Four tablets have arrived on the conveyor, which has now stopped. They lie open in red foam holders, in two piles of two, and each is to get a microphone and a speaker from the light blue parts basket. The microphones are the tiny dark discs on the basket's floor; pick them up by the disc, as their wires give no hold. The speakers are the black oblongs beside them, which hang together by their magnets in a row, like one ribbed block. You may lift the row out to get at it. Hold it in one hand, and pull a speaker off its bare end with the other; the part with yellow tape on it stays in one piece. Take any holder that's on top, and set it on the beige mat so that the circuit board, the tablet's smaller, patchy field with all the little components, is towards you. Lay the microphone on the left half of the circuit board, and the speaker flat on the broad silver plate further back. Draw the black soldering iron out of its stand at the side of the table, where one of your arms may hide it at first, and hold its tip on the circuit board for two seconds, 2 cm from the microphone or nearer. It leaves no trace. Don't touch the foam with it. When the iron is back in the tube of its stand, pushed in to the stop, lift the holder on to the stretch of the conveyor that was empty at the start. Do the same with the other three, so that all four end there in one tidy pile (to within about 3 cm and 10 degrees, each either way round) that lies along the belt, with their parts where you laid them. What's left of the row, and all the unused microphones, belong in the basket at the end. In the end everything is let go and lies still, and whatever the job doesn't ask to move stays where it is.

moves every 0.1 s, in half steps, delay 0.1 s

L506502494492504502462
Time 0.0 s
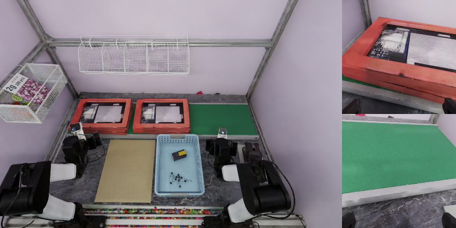C551 R566702370527545585596485477094 L395694375484534593598494519094

L512504488484508504462
L549496492476528516481
L583486501475546527500
L628486509470572535500
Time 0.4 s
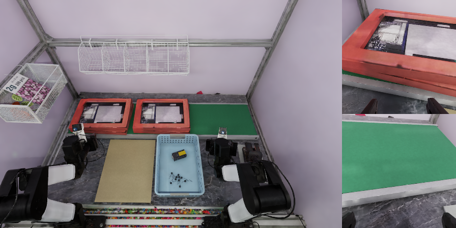C551 R566702370527545585596485477094 L398694373488541590599498514057

L650496506463586543500
L657504498458596547500
L657506491457600549500
L651510485454600549500
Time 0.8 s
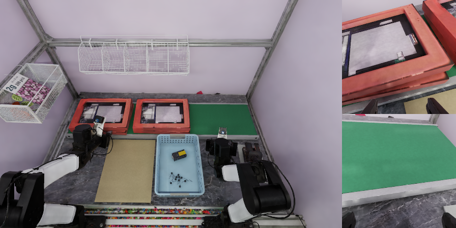C551 R566702370527545585596485477094 L424689377520556581592519465057

L646518478450602549500
L640516472447602550500
L634512466447600550500
L631508464448598548500
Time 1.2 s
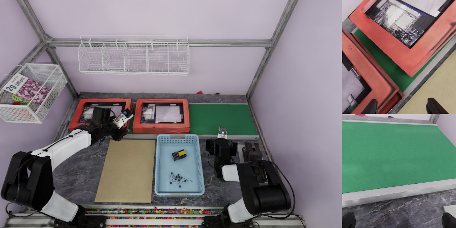C551 R566702370527545585596485477094 L449687381537576552557526422057

L627504464446594547500
L614502473455580541500
L603498480462566533500
L574498489476544521500
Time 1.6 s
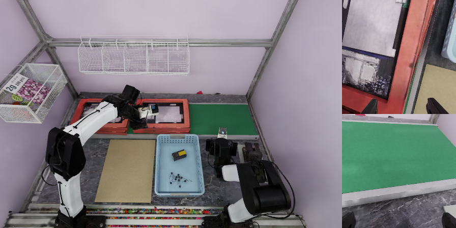C551 R566702370527545585596485477094 L473684386537590524514520403057

L558492504489528510500
L524500491490514505500
L508502486491508504500
L496508479489504503500
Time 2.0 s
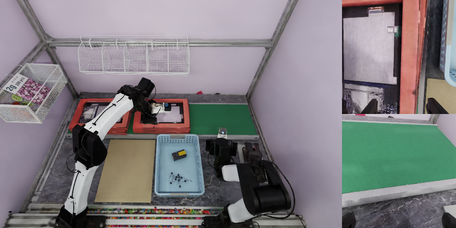C551 R566702370527545585596485477094 L481682388536591519503520402057

L498508485490504501500
L499506490493502500500
L501506491493504500500
L502506492
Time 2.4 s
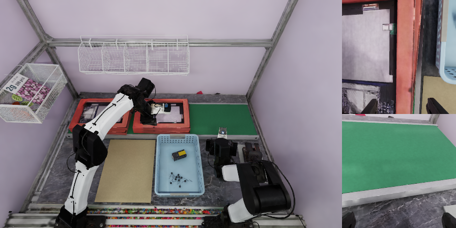C551 R566702370527545585596485477094 L481682387536592517502518402057

L501504494
L500504496
hold
hold
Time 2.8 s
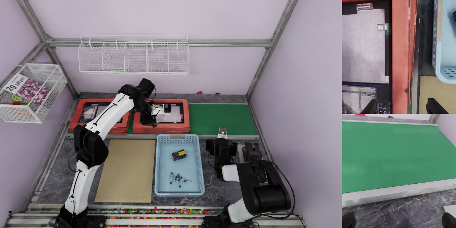C551 R566702370527545585596485477094 L481683386536592514501515401057

hold
hold
L512510512507498497500
L524522522510498495500
L535554523508498495500
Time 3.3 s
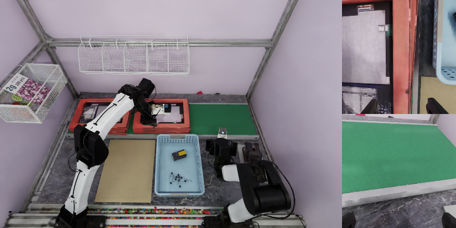C551 R566702370527545585596485477094 L482684387536592515501516401057

L540576522505496496500
L538578514501498498500
L529574506499498502500
L520552502499498502500
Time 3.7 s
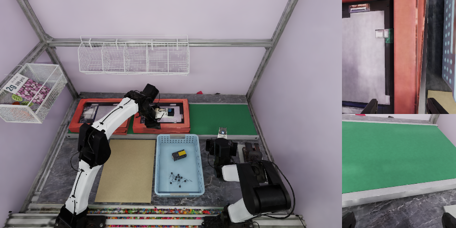C551 R566702370527545585596485477094 L487696389537592515500516401057

L512536503499496502500
L507522504
L503518502
L503512499
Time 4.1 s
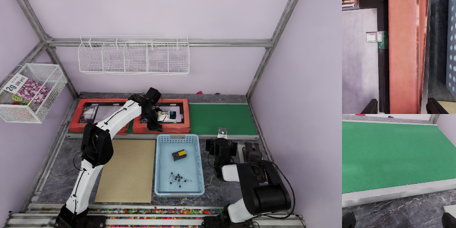C551 R566702370527545585596485477094 L488699389537592514500515401057

L503508499
L503508499
L501508498
L501506498
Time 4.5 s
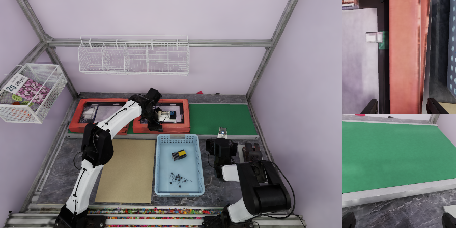C551 R566702370527545585596485477094 L488699389537592514501515401057

hold
hold
hold
hold
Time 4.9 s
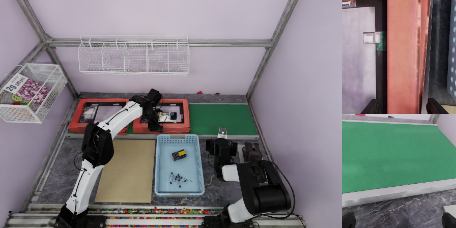C551 R566702370527545585596485477094 L488700389536592515501515401057

hold
hold
R500500500500500500460 L498498499500500500460
R500500500500500500460 L498498499500500500460
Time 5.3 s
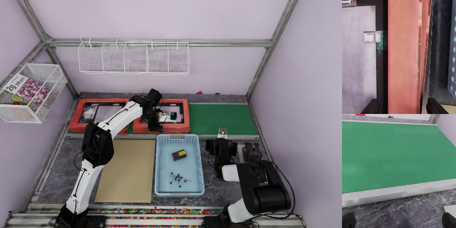C551 R566702370527545585596485477074 L488700389536592516502516401038

R500500500500500500472 L499498497500500500461
R500500500500500500491 L497502501502500501468
R500500500500500500495 L497502501502500501468
L497502501502500501468
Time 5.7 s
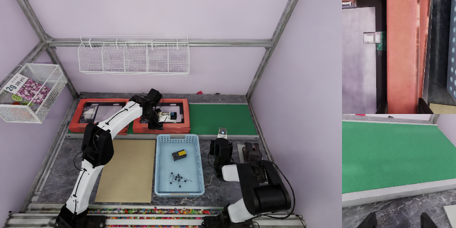C551 R566702370527545585596485477046 L488700389537592515502516401032

L502468508508502498490
L505434515515502495490
L506370522529496490490
L507304532543488483490
L506284517547462477490
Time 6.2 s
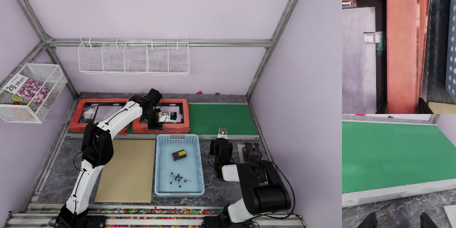C551 R566702370527545585596485477046 L488699388535592515502515401032

L508270502553436466490
R500504488489498498500 L497306463545418468490
R497508477477496496500 L489356440535408469490
R478464475476478493500 L480406432524402475490
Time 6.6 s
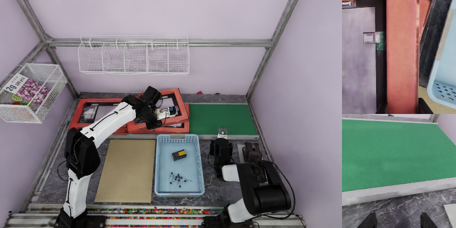C551 R566704368528548583596483478046 L486679376530589535533525409032

R457418482480462490500 L467440434516398481490
R425428481473432486500 L453446442515396486490
R400474473460408478500 L443440443519394488490
R390524450444394473500 L430436442520396491490
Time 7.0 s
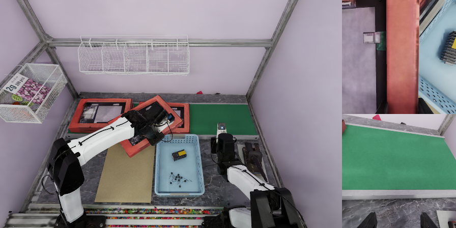C551 R559689367511552585597477502046 L482682359512591540568522430032

R388534438439386470500 L422436439520396493490
R392510435444382473500 L414440441520400498490
R396494436448380474500 L408448440519402500490
R401496431445380474500 L414476446517412503490
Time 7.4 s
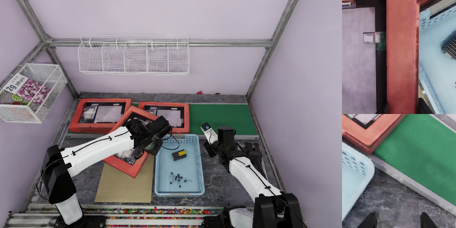C551 R544690363480573565577471557046 L476679346494591541592521467032

R404500424444382473500 L422502451517422503490
R407496421443384475500 L444546473518446501490
R412490422443388475500 L463578492519466500490
R411488438451394477500 L478592510519484495490
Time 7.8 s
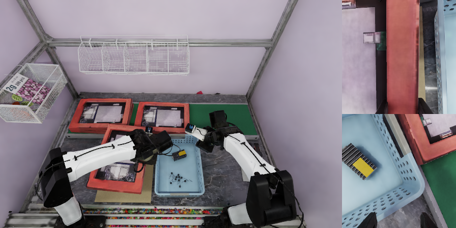C551 R530688360466589530530481593046 L468691337481591535597522496032

R410488451457400479500 L493590524520496491490
R421528464467422485500 L496570526519500492490
R433566476476442490500 L496554523515502495490
R467578466478468494500 L497538517507500497490
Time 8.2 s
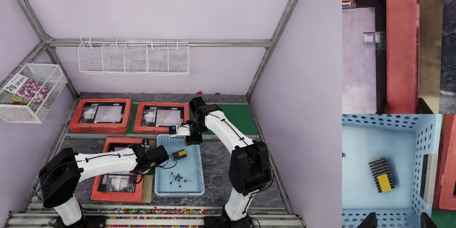C551 R515691360468595503487492599046 L466708335484591537598518499032

R486566468480484498500 L496536507500500500490
R497534475487494502500 L494518506
R497516482490496501500 L493504508
R496508484492498502500 L490496508500500507490
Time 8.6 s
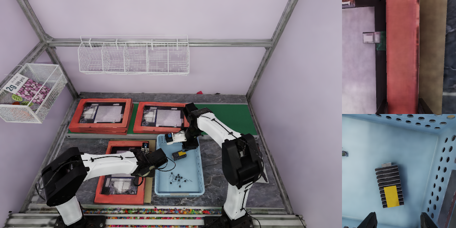C551 R514698358470595498481497598046 L467713335486592536599515499032

R497506482490498501500 L490496508500500507490
R498506480489498503500 L490496508500500507490
R496506479487498502500 L490496508500500507490
R498506480488498500500 L490496508500500507490
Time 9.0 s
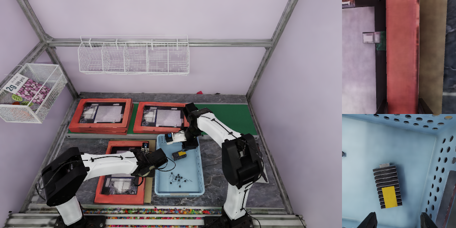C551 R514699358469595497481497598046 L467713335486592536599515499032

R499504483490498501500 L490496508500502507490
R498500487 L490496505501502505490
R497496493 L490496505
R499498497 L491496504
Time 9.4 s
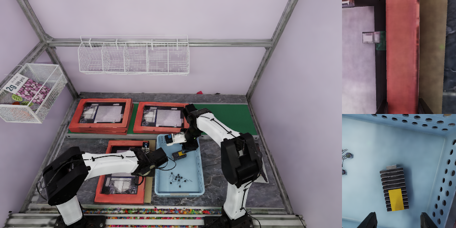C551 R514700356469595493480501598046 L467713335486592536599516499032

L492496502
L492496502
L495496501
L495496501
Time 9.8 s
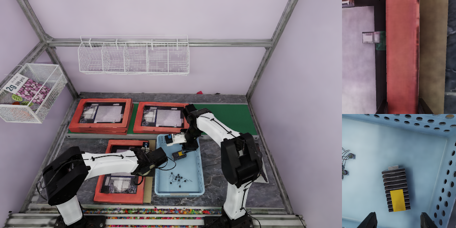C551 R514700355469595492480501598046 L466713336485592536599517498032

L496496500
hold
hold
hold
